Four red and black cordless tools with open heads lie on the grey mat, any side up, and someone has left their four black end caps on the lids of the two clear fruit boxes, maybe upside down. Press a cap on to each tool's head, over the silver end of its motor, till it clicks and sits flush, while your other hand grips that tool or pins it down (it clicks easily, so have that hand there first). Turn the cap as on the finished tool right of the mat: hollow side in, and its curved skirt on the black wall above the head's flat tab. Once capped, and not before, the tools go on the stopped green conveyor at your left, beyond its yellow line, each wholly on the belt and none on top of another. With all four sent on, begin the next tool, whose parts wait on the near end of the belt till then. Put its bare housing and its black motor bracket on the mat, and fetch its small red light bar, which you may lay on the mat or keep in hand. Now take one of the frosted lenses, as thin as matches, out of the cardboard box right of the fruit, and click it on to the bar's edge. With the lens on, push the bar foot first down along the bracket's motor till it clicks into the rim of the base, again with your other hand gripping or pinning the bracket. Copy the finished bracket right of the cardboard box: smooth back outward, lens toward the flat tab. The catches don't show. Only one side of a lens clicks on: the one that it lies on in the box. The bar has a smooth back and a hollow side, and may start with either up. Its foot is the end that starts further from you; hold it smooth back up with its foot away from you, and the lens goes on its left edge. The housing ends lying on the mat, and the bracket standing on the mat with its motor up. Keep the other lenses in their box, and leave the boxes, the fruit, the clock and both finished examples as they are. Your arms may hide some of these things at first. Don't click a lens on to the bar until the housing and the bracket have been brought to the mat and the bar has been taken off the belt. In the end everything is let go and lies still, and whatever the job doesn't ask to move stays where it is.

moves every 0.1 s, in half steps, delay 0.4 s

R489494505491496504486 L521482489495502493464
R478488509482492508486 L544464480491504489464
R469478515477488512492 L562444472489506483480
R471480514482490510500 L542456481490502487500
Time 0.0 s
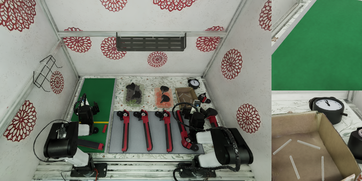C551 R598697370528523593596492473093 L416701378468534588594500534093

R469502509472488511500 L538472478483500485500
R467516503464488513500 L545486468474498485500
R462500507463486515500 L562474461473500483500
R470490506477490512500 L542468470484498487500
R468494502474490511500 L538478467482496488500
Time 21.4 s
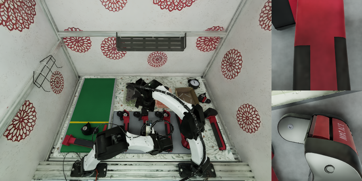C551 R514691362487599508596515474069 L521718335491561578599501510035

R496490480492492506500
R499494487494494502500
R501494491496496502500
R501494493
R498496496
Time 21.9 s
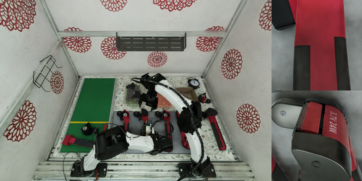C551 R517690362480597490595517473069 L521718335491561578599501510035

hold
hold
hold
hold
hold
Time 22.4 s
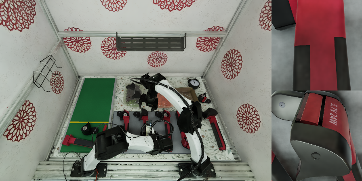C551 R517690360479597487595517475069 L521718335491561578599501510035

R522500521508496503510 L502482499
R545500542513492505510 L500464500
R556500552518490506506 L500452500
R567494563522490506500 L498422501
R566484566527488508500 L498394501
R563478563529484507500 L496370502506500500490
R562476561531484507500 L497350508511500495490
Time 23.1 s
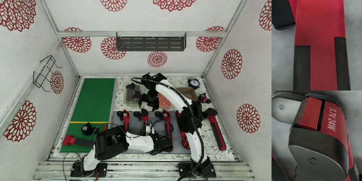C551 R520691363479597488596518478078 L521718335491562578599501510035

R563478563532484504500 L494342511515500494490
R565482562531486502500 L486344512517498495490
R545482546524488501500 L485372511516498498490
R548482547526488500500 L482374510516498498490
R551482550526488500500 L480370510516498498490
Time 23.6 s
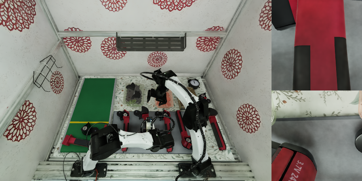C551 R532692374475597496596524485079 L522708335493567574599499510035

R559480560530488499500 L479352513517498495490
R550482548525492498500 L484366513519498494490
R552482552526492496500 L478362514518498492490
R552482557526490496500 L469364515516498496490
R559482564530488494500 L465354519516498496490
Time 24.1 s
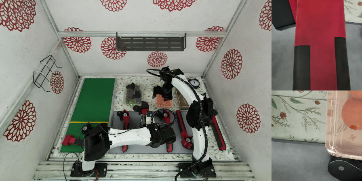C551 R542691382474596504596526494079 L521693336494566574599498511035

R546482554524490496500 L470370517516498496490
R553488560526492494500 L454378525513498495490
R552492563525490492500 L440388533508498499490
R560498572527490491500 L427388543504496498490
R549504560520492492500 L444396532507498497490
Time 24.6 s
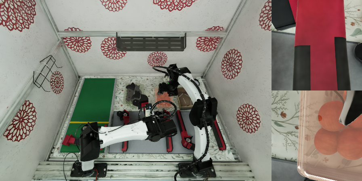C551 R551690391475596514597525502079 L520678338495566575599494511035

R532504541515496494500 L442406533505500496490
R514502524509496496500 L435422536503502497490
R506500519508498499500 L426428546499504498490
R503500518508500499500 L438430539
R503500518508500499500 L442440537505504496490
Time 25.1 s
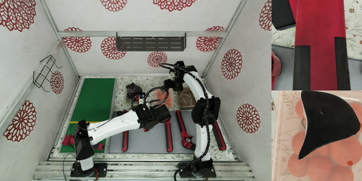C551 R561688399476594523597522509079 L512668346493569572599495515035

R504502516506500500500 L444450538505508496490
R504504509 L437458546502508495490
R503504503 L446456537507506495490
R502506499 L451458540510508494490
R501508497 L455462543511512491490
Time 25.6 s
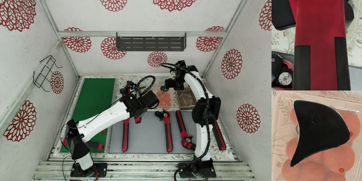C551 R562688401477594526597521511079 L500665354492575566599497515035

R500506496 L448466552511512489490
R500508496 L457456544513508490490
R500506496 L463456546518510490490
R501504497 L463458548520514490490
L456464555519514488490
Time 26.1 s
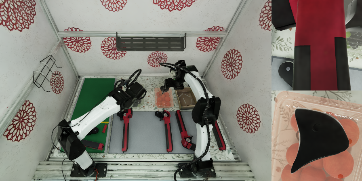C551 R562688402477593528597521512079 L488668363494580560599498513035

L462456550520508490490
L468454552524512490490
L471456555527514491490
L461464564526516489490
L468454554527512491490
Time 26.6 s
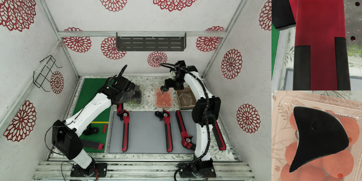C551 R562688402477593527597521511079 L476673371497583556599497510035

L470452558529512492490
L472456563532516493490
L464466571532518493490
L471462562530512494490
L474464567532514498490
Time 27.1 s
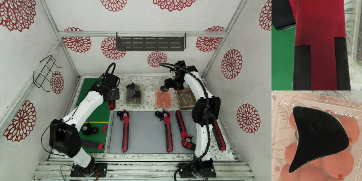C551 R562689402477594527597521511079 L465677379501583555600494507035

L477470575533516497490
L467478583534518499490
L473474570532512500490
L471470571535514501490
L473468576539516501490
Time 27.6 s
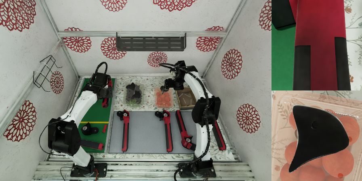C551 R562689402477594527597521511079 L455680386506581559600492500035

L467470587542518502490
L475466575538514502490
L472468574539514505490
L473468576542516507490
L466476585546516507490
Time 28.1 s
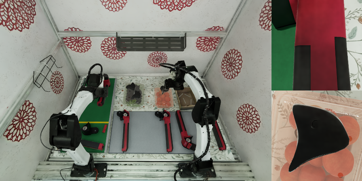C551 R562689402477594526597521511079 L446687394510578562600492494035

L475468575541512505490
L479478569539512505490
L489482567539512505490
L490488569542512507490
L495480561537510506490
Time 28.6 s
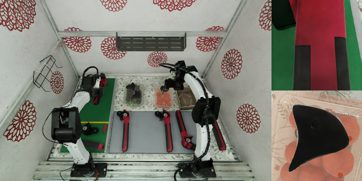C551 R562689402477594526597521511079 L436695403511574567599495488035

L499476550535508505490
L505464548536506503490
L511462547535506501490
L511468543530506500490
L510470539526504500490
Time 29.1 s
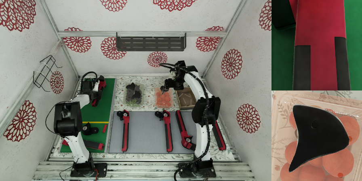C551 R562689402477594526597521511079 L431707407512571569599499485035

L509472533524504501490
L510476530520504500490
L511480526518504501490
L511484526517504499490
L512490523515502500490
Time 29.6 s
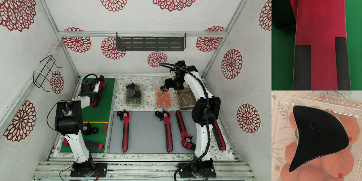C551 R562689402477594527597521511079 L431710409512567574599500484035

L511488521513502501490
L512486519511502500490
L511484515511502500490
L511484515511502500490
L511484515509502501490
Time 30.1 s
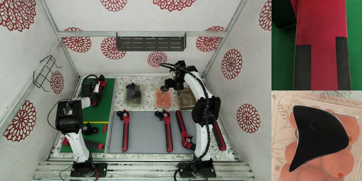C551 R562689402477594527597521511079 L431711411512564576599501483035

L511484515509502501490
L508484514509502501490
L505484513509502501490
L505484511507502501490
L505482511507502501490
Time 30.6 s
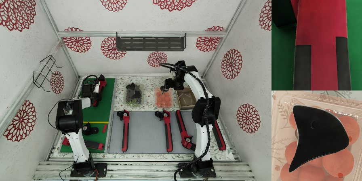C551 R562689402477594527597521511079 L431711411512563577599501483035

L505484511506500500490
L505484511506500500490
L505484511506500500490
L504484509506500500490
L501484508
L499486507
L495488504
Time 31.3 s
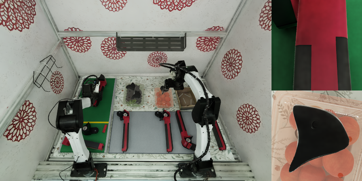C551 R562689402477594527597521511079 L431711412513562577599501483035

L497490503
L496490502
L496490502
L496490502
L496490502
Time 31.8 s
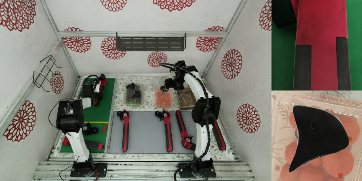C551 R562689402477594527597521511079 L432710413513561578598502482035

L497490503
L499492503
L499492503
L498492501
L498494501
L500494500
L503500501
L502506499
L500506500500500500514
L500506500500500500514
L499508498498500501513
L501524487491500499500
L503542475482500499500
L503550471480500498500
L501550471480500498500
L501546471482500499500
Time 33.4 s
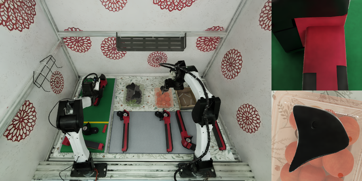C551 R562689402477594527597521511079 L432705416513554583598504483048

R495518524497504499500 L500526459484500498500
R491534547494506500500 L497506445487500499500
R492540549494508500500 L497488451493500499500
R494554526491506499500 L496450458500500500509
R493554505490504498500 L492434460500500500509
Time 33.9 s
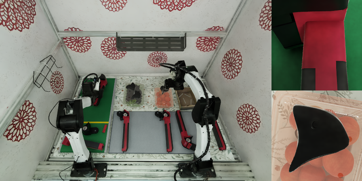C551 R562688402477594527597521511079 L432707415513557581598503483048

R492544506 L492432454497500499505
R490546508 L494428459
R489552509 L498432464493500499500
R490552508 L500434470488500498500
R494540507 L499450481491500499500
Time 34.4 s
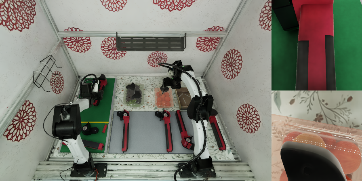C551 R561695410477594526597522508079 L432700406513559579598502483056

R494528502 L499434487
R496520502 L499430487495500498500
R497516499 L500414489495500498500
R498518496 L501428493
R498518496 L505428485494498496500
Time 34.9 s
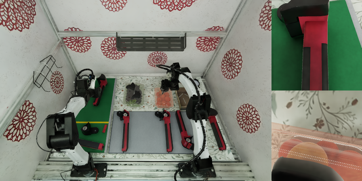C551 R559701412477594525597522508079 L432686401513561578598501483056

R498514496 L510434476490498496500
R499506498 L515424472487498495500
R500504500 L510438476491498495500
L524452458484496494500
L537470439475494493500
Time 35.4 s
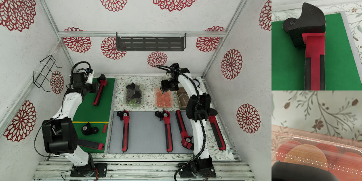C551 R559703412478594525597521507079 L432672399513562577599500483056

L548472428470494491500
L550480421471490493500
L545496414472486494500
L543514411469484498500
L528518437476486499500
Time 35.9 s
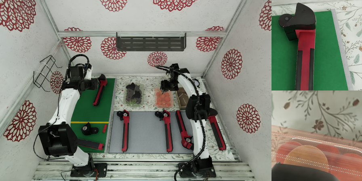C551 R559703412478594525598521507079 L436661393515567572599495485056

L522532439477486503500
L523542436479484507500
L534548425478484509500
L524536443483488507500
L517534447489484509500
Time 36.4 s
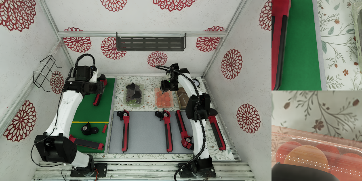C551 R559703412478594525598521507079 L447658379516576563599489489056

L518542445489484511500
L526552433490484513500
L519538451494486511500
R502502499498500501460 L513536453496484512500
R502502499498500501460 L516538454501484513500
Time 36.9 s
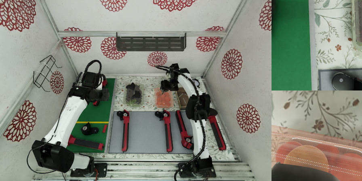C551 R559703412478594525598521507079 L454664368511582556599490495056

R500500500498500501460 L526550442502486514500
R499498498500500500460 L515536459503486512500
R499498498500500500460 L511530465509484511500
R500498500500500500460 L515532463513484510500
L524542449514486514500
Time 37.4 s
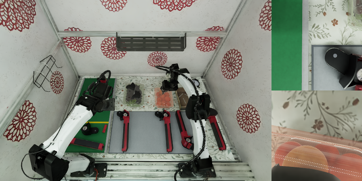C551 R559704412478594525598521507057 L462672355505585553600495497056

L516530465513486510500
L514528470516484508500
L517530467521486509500
L525538451524490510500
L516528465520488507500
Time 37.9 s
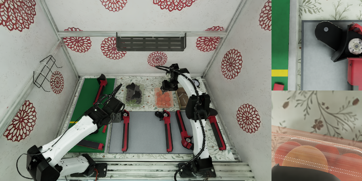C551 R559704412478594525598521507057 L470680343501584554600501498056

L512524471525486503500
L516526470529488501500
L524534458529492503500
L515528468525492503500
L509522479527490502500
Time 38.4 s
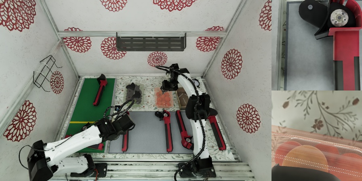C551 R559704412478594524598521507057 L477687333498580560600503498056

L505520485524492501500
L506518484525494503500
L504516488521496504500
L501512493521496504500
L496510495519496505500
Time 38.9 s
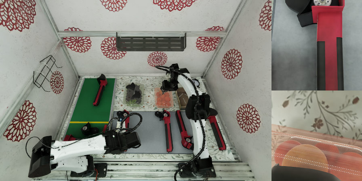C551 R559704412478595524598521507057 L483693324501573569600501498056

L495510498518496506500
L495510498516496506500
L495510498516498508500
L494510496516498508500
L489508500515498509500
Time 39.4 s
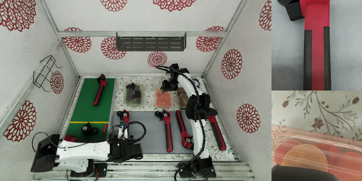C551 R559704412478595524598521507057 L486696319503568574600498497056

L487504505513498510500
L484502509511498511500
L485500511512498512500
L484502509512498512500
L484502509510498513500
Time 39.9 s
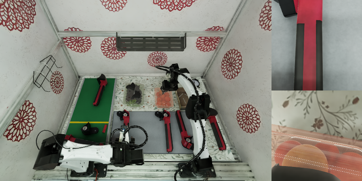C551 R559704412478595524598521507057 L488698317505565576600495497056

L485502506507500512500
L489500505506500508500
L492500501503500507500
L496500500
hold
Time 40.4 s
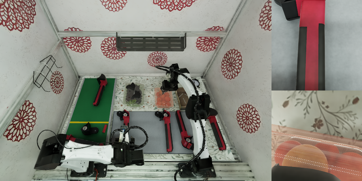C551 R559704412478595524598521507057 L487698318503563578600497498056

hold
hold
hold
hold
hold
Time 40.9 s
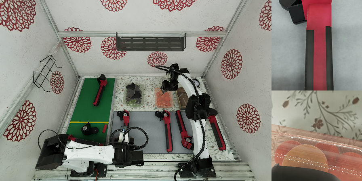C551 R559704412478595524598521507057 L486698318501561579600501498056

hold
hold
hold
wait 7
L499530503
L499560507499502498500
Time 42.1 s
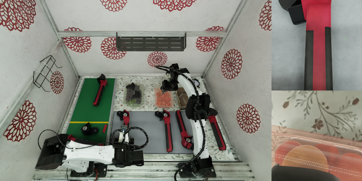C551 R559704412478594524598521507057 L486698318501561579600501498056

L496586510
L494588522
L502568532
L510550535499502492500
L510542530499504492500
L509534522500506494500
L506530519
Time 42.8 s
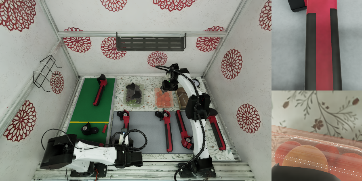C551 R559704412478594524598521507056 L485709320500561579600503498056

L504524520
L501522519
L499522518
L498522516
L494524516
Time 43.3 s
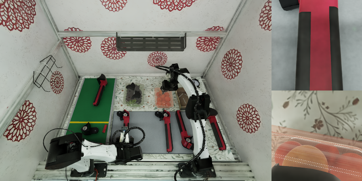C551 R559704412478594524598521507056 L486715325502561579600499498056

L492522512
L494518507
L495512504
L493510503
L490512502
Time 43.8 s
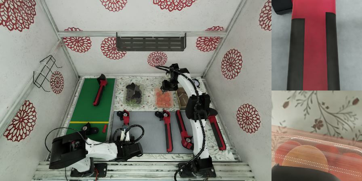C551 R559704412478594524598521507056 L487717328503561579600499497056

L490512502
L492510501
L496506500
hold
hold
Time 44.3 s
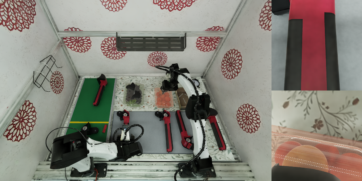C551 R559704412478594524598521507056 L487718329504561579600499496056

hold
hold
L500500500501498502460
L500500500501498502460
L500498500501498502461
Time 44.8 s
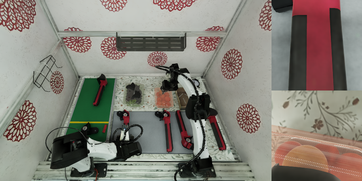C551 R559704412478594524598521507056 L486719329504562579600499496056

L502498499500500500465
L502498499500500500465
L502498499500500500465
hold
hold
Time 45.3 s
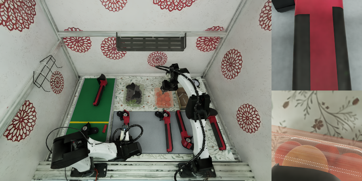C551 R559704412478594524598521507056 L486719329503562579600500496035

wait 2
R500476500503500501490 L502478499
R500450500505500502490 L502456499
R483420485507502501490 L507422501
R468402465504506500490 L510390504
R453414444499510498490 L531392511508494494490
R437410433500512496490 L542412513509488496490
R434410430503514497490 L541440511509486501490
R461434447501514497490 L523462508510488502490
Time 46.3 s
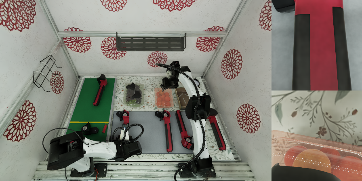C551 R558697413478593528598521507056 L485715328502565576600502496035

R467454447497516497490 L508488510511492500490
R465468443496518495490 L500508511514494498490
R458466435495520493490 L504526514514496496490
R466464445498516496490 L505518513516496496490
R459458443501516497490 L505508513517496493490
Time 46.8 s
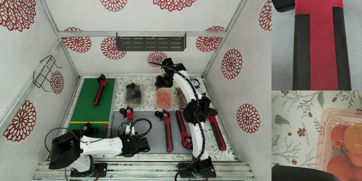C551 R544684405479593531598520505056 L493705328499566575600502500035

R461464443501518497490 L512500514518498490490
R456468436500522494490 L511504515518498490490
R472474449500518496490 L506500515517498493490
R464480444500518496490 L506494515517498493490
R464484444502520495490 L506490515517498493490
